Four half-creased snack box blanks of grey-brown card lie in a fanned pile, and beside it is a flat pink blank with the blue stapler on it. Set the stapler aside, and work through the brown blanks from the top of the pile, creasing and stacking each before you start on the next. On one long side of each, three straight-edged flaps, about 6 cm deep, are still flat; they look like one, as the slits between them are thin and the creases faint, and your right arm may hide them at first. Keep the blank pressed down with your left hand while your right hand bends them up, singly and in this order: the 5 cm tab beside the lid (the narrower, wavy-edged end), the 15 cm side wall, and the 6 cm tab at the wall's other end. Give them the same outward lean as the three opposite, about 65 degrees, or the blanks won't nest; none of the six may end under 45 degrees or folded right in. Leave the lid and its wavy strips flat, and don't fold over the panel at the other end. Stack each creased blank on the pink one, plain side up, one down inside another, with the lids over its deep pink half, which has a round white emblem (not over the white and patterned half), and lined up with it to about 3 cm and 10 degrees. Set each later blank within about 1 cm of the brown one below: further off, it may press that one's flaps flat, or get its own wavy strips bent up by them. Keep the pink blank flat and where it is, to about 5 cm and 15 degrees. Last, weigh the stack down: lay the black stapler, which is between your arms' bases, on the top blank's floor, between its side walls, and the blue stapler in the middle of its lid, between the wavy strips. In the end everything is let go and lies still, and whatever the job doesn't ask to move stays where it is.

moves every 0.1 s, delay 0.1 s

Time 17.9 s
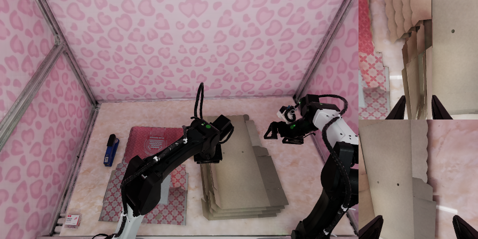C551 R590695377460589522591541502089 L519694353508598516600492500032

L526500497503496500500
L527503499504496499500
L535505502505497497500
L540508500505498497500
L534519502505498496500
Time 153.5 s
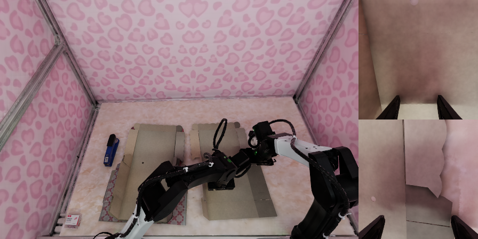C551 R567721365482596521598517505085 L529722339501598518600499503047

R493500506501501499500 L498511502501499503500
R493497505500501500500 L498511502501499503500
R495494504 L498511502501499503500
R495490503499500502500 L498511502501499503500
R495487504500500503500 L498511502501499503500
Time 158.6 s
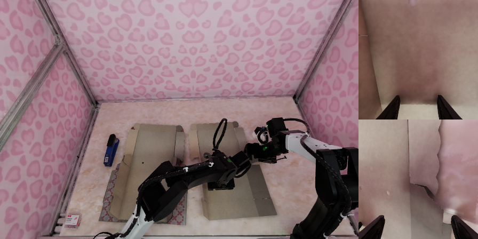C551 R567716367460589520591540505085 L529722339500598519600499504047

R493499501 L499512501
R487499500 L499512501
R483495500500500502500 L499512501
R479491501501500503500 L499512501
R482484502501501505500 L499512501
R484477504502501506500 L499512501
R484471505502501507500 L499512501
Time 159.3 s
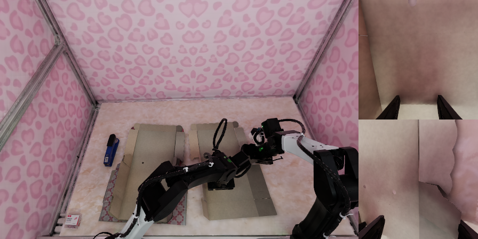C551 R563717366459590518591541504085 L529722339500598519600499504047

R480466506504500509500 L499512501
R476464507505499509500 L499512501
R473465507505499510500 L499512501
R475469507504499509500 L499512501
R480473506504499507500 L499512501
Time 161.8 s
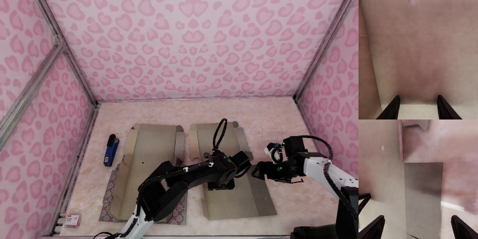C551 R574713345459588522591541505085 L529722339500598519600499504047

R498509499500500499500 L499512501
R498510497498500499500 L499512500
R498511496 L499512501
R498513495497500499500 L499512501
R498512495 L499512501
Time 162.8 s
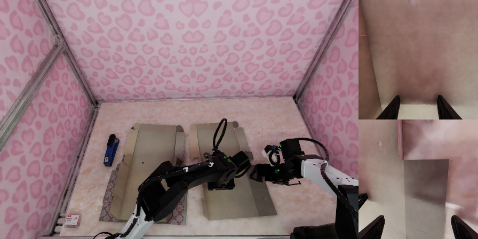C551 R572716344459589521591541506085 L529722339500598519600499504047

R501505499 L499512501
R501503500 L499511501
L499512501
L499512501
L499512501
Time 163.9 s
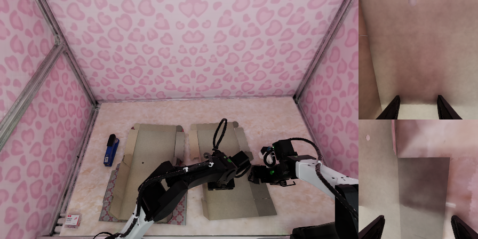C551 R571719343470593521595529507085 L529722339500598519600499504047

R498506503502503486500 L499512501
R497505502501503492500 L499512500
R495503502501503496500 L499512500
R495502502 L499512501
R493502500500502500500 L499512501
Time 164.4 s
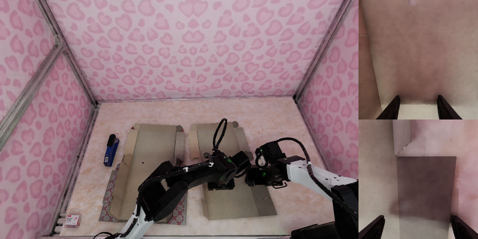C551 R570721343483596522598516507085 L529722339500598519600499504047

R494500499499501501500 L499512501
R495500497 L499512501
R495497496497500502500 L499512500
R495494496497500502500 L499512500
R495490495497500504500 L499512501
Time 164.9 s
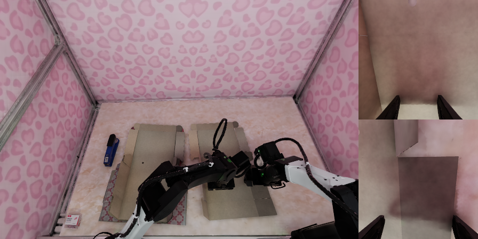C551 R569721343485596523599514506085 L529722339500598519600499504047

R494486495497500505500 L499512501
R492481498497499508500 L499512501
R490477499498499511500 L499512501
R493477502500498517500 L499512501
R495478505502498521500 L499512501
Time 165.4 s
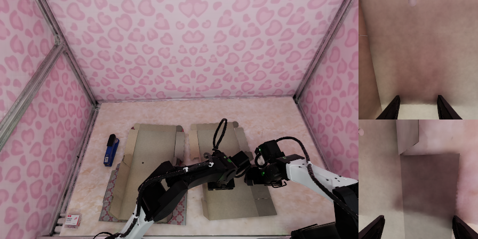C551 R569719342482596521598518504085 L529722339500598519600499504047

R495482505502497518500 L499512501
R496489503502496512500 L499512500
R497493501502495508500 L499512501
R499496500502496506500 L499511501
R502499500501498505500 L499511501
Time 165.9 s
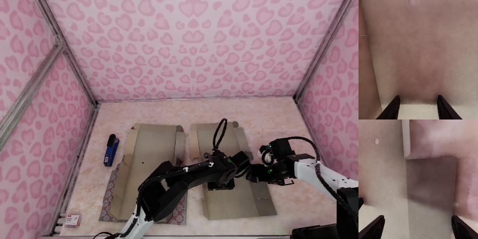C551 R569717343468592521595532504085 L529722339500598519600499504047

R503501499501498505500 L499512500
R503502500501498505500 L499512501
R502501501501498504500 L499512501
R499500501501498503500 L499512501
R497498502501497503500 L499512501
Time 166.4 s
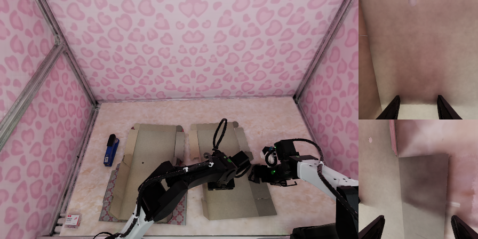C551 R571718343466592520594535503085 L529722339500598519600499504047

R497497501501498503500 L499512501
R497497501501498503500 L499512500
R498496502501498503500 L499512501
R498497502 L499512501
R499497501 L499512501
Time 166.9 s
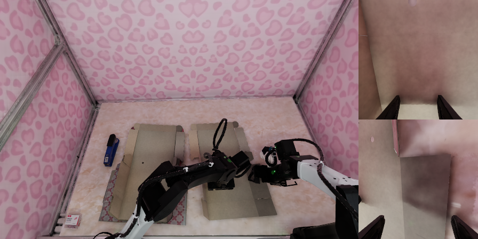C551 R571718343464591520593536504085 L529722339500598519600499504047

R499498501 L499512500
R499498501 L499512501
L499512501
L499512500
L499512500
L499512501
L499512501
L499512501
L499512501
L499511501
L499512501
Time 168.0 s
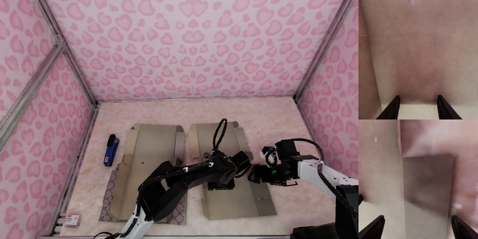C551 R571718343462590520593537505085 L529722339500598519600499504047

L499512501
L499512500
L499512500
R498501502501501501500 L499512501
R496502504502500502500 L499512501
R491502502502500504500 L499512501
R487502500501500505500 L499512501
R485501496498500508500 L499512501
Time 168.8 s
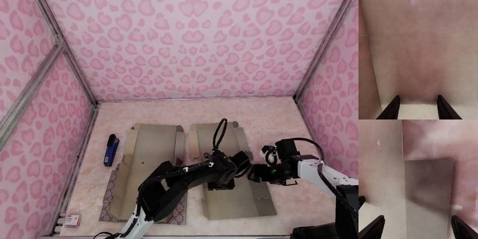C551 R570717344461590522592538505085 L529722339500598519600499504047

R485500492496500510500 L499512500
R486496489495500512500 L499512501
R485491487494499515500 L499512501
R482482487494498518500 L499512500
R480474487495497521500 L499512501
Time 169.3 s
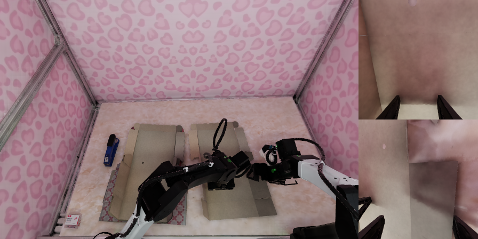C551 R569716344457588522590543503085 L529722339500598519600499504047

R475469489496497522500 L499512501
R472467490498496522500 L499512501
R469471492499496520500 L499512500
R473475495500497517500 L499512500
R478481497500499512500 L499512500
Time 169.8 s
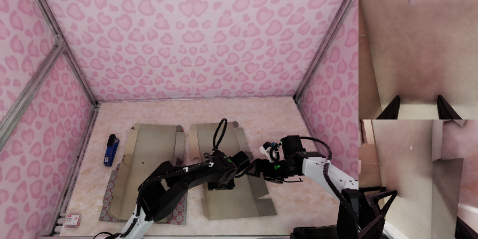C551 R563707343441578520580559503085 L529722339500598519600499504047

R483485498500499509500 L499512501
R488489499501500506500 L499512501
R492491500501500504500 L499512501
R494493500502500503500 L499512501
R495495500502499503500 L499512501
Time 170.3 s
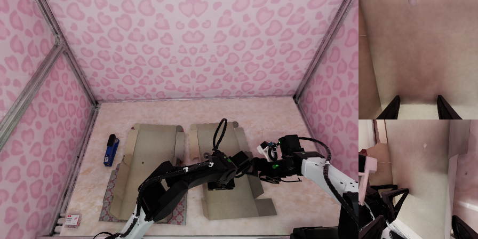C551 R560704343436575519576565501085 L529722339500598519600499504047

R508498492499499500500 L499512501
R521501483496499498500 L499512500
R526502479494499497500 L499512500
R528503472497497493500 L499512501
R526504466500495488500 L499512501
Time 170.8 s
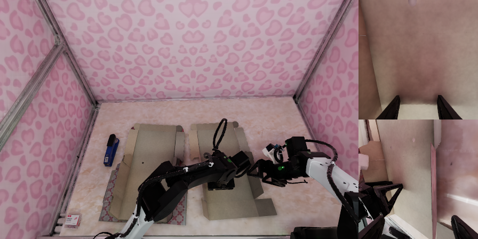C551 R566705339438577517577563496085 L529722339500598519600499504047

R523505466502495487500 L499512500
R523512459500496485500 L499512501
R523519453498496484500 L499512501
R518519460497497486500 L499511501
R515519462500497486500 L499512501
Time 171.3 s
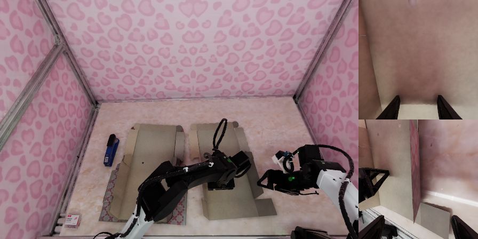C551 R573704330448583520585553501085 L529722339500598519600499504047

R512519464501497485500 L499512501
R510518469500498488500 L499512501
R503521479501499492500 L499512501
R497524487501498496500 L499512501
R494526490501499498500 L499512501
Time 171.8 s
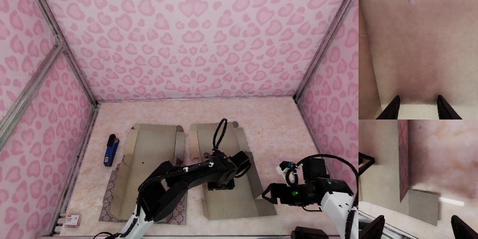C551 R576708320459588525591541506085 L529722339500598519600499504047

R496521494 L499512501
R498517497500501499500 L499512500
R499516496 L499512500
R500515495498501499500 L499512501
R499517493497501499500 L499512501
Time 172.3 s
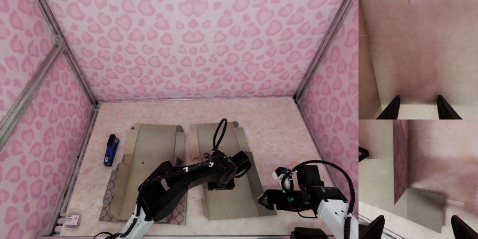C551 R574713318459588525591541507085 L529722339500598519600499504047

R499516492496501499500 L499512500
R499515493496501499500 L499512501
R500513494497501498500 L499512501
R501512495 L499512501
R502510496 L499512500
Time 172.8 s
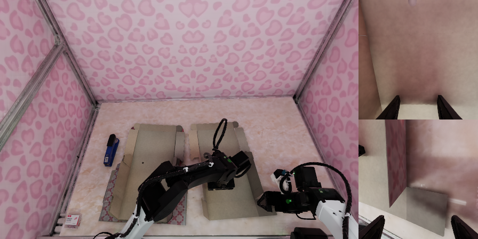C551 R573715317458588523591542506085 L529722339500598519600499504047

R503510496 L499512500
R502510496 L499512501
R502509496 L499512501
R502508496 L499512500
R502504498 L499512501
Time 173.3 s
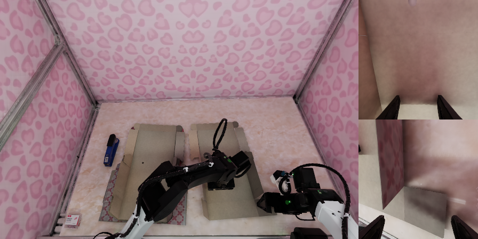C551 R573716316459588522591541505085 L529722339500598519600499504047

R501502499 L499512501
L499512501
L499512500
L499512501
R499502502501500497500 L499512500
R499504505503500494500 L499512501
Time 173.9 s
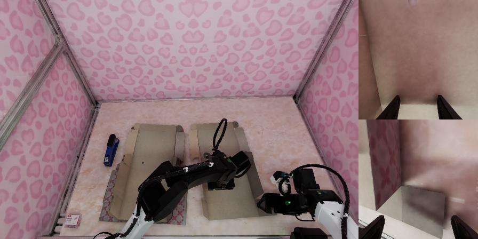C551 R574717316460589522592539505085 L529722339500598519600499504047

R495504504502500495500 L499512501
R492502504502502496500 L499512500
R489500502500503500500 L499512500
R486498499499503503500 L499512501
R490496498498503505500 L499512501
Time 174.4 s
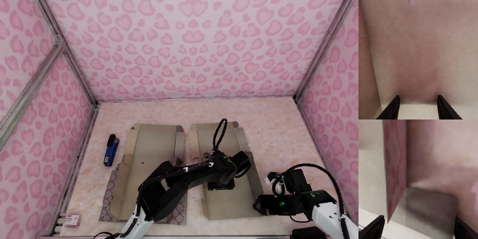C551 R570719315463591521593536508085 L529722339500598519600499504047

R492494498498503506500 L499512501
R492492496498501508500 L499512500
R492490494497501508500 L499512500
R487482493497500509500 L499512501
R483474493497499510500 L499512501
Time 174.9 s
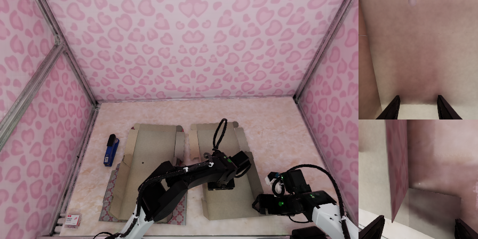C551 R570718315463590522593537505085 L529722339500598519600499504047

R478467496498499511500 L499512500
R473464498499499512500 L499512500
R470467500499499512500 L499512500
R470470501500500512500 L499512500
R478476502500501509500 L499512500
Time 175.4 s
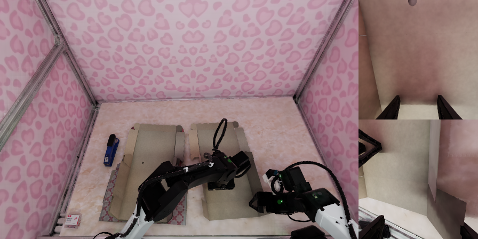C551 R564710315457588521590543506085 L529722339500598519600499504047

R483480502500501507500 L499512500
R489483504501501506500 L499512500
R491485505501501505500 L499512500
R493486505502501504500 L499512500
R493486505502500504500 L499512500
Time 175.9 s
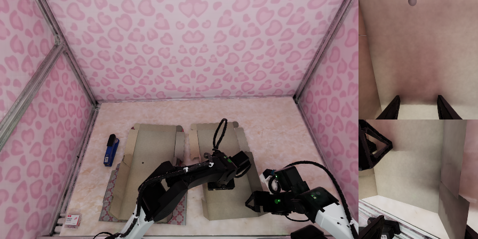C551 R560708314454586520589546504085 L529722339500598519600499504047

R493486505503499504500 L499512500
R494486506503499504500 L499512500
R495488505503499503500 L499512500
R496492502 L499512500
R498497500 L499512500
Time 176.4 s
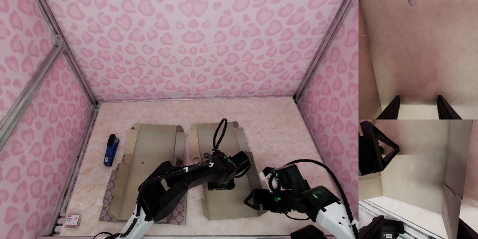C551 R559705315452585522587549504085 L529722339500598519600499504047

L499512500
L499512500
L499512500
R510500499 L500497501
R519499499 L501482500
R527499497 L502467501
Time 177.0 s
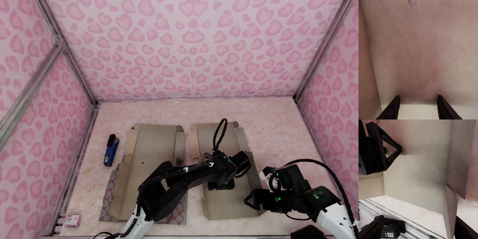C551 R560705315451584522587550504085 L529722339499598518600500504047

R520500495500497499500 L502466500
R515499494499494500500 L503458500
R513499496499493500500 L500454498
R516498500499494500500 L501446497
R512499499499494500500 L501455497
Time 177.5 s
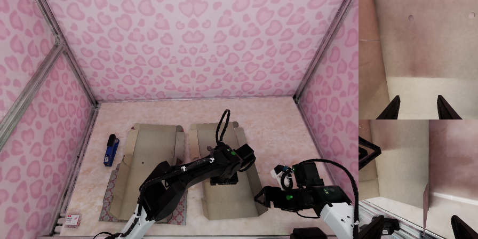C551 R569703317452584524587550501085 L531711341499598518600500504047

R506499511502494499500 L493459501501500496500
R502498524504494499500 L486461507501500490500
R500499524504496499500 L488464507501500489500
R500499527504497499500 L484455514503500484507
R500500527503498498500 L483453517505502481507
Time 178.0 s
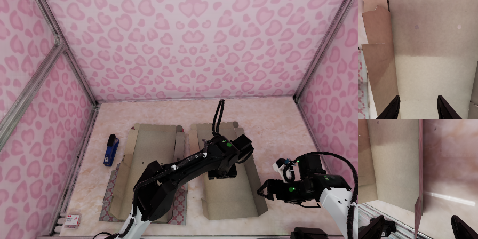C551 R571703322452585523587549503085 L528702342502598518600497506047

R501499522502498499500 L487463511504503484500
R502500524502499498492 L486466513506503483500
R502503525500500498492 L486470513506504481500
R503502529500500497492 L480474512506505480506
R503501533 L480472516508504478506
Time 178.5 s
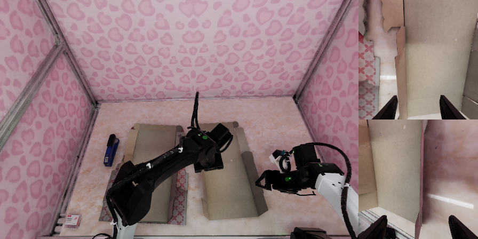C551 R571703332451585522587549505078 L517695347517597519598481509055

R504502533500500497494 L485475516510504477506
R505503532500501496500 L492480513511505477500
R505504531499501496494 L499488509511505478500
R505505531499501496500 L504493508511504479500
R506504534500501495494 L509500507510504484500
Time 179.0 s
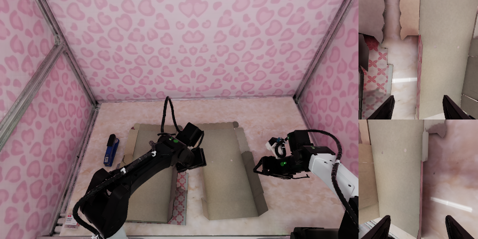C551 R571702345452585522587548505069 L505697350533591523593464510062

R506504535501501495500 L513502508509504489500
R506504525502500496500 L515495510509503491500
R501509515502501496487 L517496509508503493500
R497514506501501497487 L518500507506503494500
R495517503501501497493 L517505505504502495500
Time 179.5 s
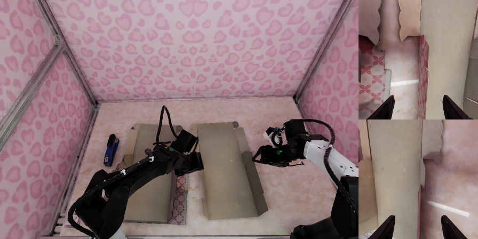C551 R571701356453585524588547507055 L506703351539588526590457508062

R498519500499501497500 L515503504503502496500
R501522494496502497486 L513500502503502496500
R502522492495502497486 L511497502503501496500
R502523490494501497492 L510497501502501497500
R501523488494501497500 L509498500502501497500
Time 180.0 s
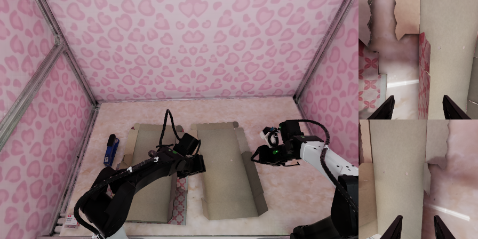C551 R568703358453584526588547508039 L507707350540588525590457508062

R501523488494501497500 L509498501501501497500
R501522487494501497500 L508498501502501497500
R502520489494501497500 L508497501502501497500
R504518491495501497500 L508495501502501497500
R504517492495501497500 L509493502502501497500
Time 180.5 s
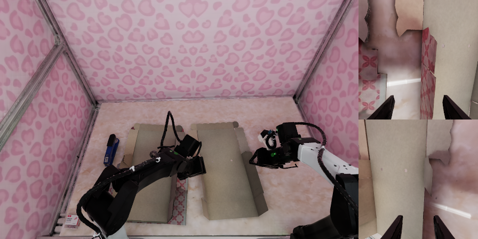C551 R567706356453585523588547507038 L508710349539589523591458508062

R504516492496501497500 L509492502502501497500
R505515491496501497500 L509492503503501497500
R505515491496501497500 L508491503503501496500
R504512493496501497500 L507490504503501496500
R503508497498501498500 L506491504503501497500
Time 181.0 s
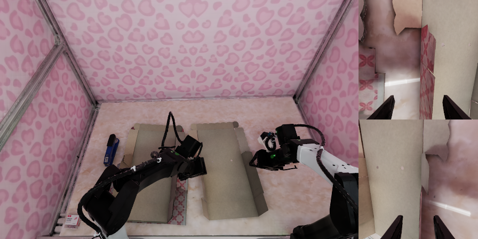C551 R567708355454586522588546506038 L508710349539589523591458508062

R502504498 L505492502502501497500
R500501499 L504493502
R500500500 L503493501
L502494501
L501494501
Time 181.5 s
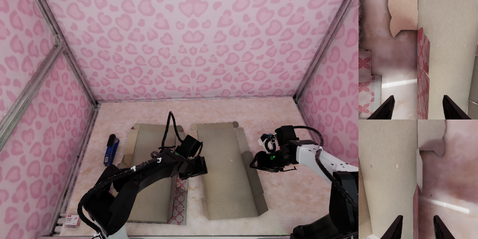C551 R568710354456587521589545504038 L509710349541588524590457507062

L501495501
L501495501
L500497501
hold
hold
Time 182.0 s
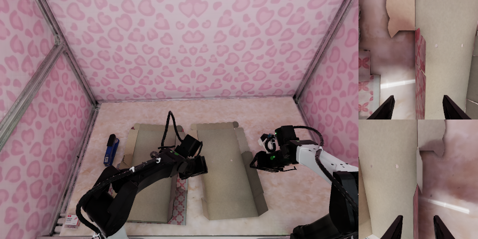C551 R568710354456587521589545504038 L510708349542588524589456506062

hold
R500499500500500500462 L497501501500500500460
R501499500500499500462 L495502501500500500460
R502500500500500500485 L493504500500500500460
R502500500 L492505499500500501476
L492506499500500501490
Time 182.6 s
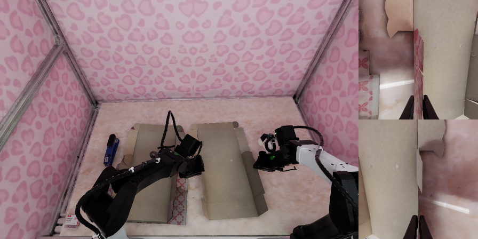C551 R568710354456587521589545504001 L510708350543587525589455506010

L493508498
L493508498
L493508498
L493508498
L493507498
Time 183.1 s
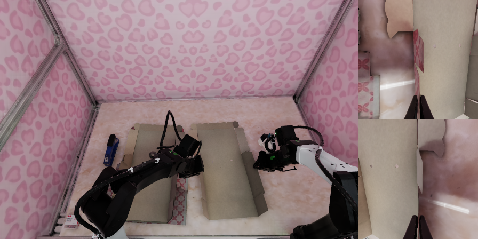C551 R568710354456587521589545504001 L510708350543587525589454505002

L494506498
L494506498499499503498
L495506498499499503498
L495506498499499503498
L496505498498500503498
L496505498498500503498
L496505498
L497505498
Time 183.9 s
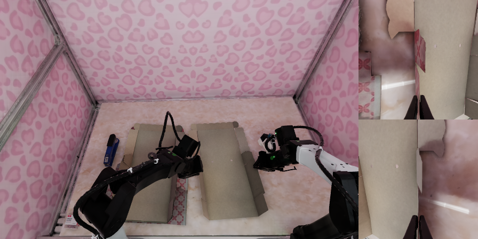C551 R568710354456587521589545504001 L509708350544586525588454505002

L497505498
L499504498
L500503498
L501503498
L501502498
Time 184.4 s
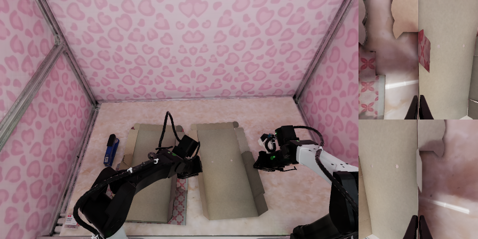C551 R568710354455587521589545504001 L508709350542587525590456505001

L502502499
L502502499
L502501499
L502501499
L502501499
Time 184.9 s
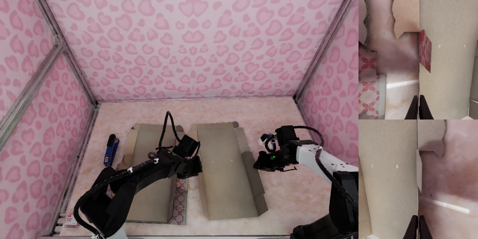C551 R568710354455587521589545504001 L508709350541588525590456505001

L502501499
R501482489495499500499 L497491492496500502499
R503465478490499500499 L492480484493499505499
R504449480491499500499 L493464485494499505499
R506441487497499499499 L495448490498500503499
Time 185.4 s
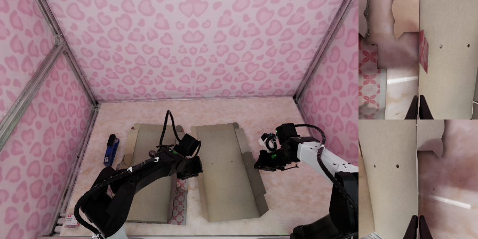C551 R568705351454588515589546501001 L508707347539590520591459508001

R503439498503500498499 L493437496501500500499
R499440507508500497499 L490430499503501498499
R484453511510500497499 L478443500504501497499
R472466514512502496499 L467459500504502496499
R465477515512502497499 L462473498502502495499
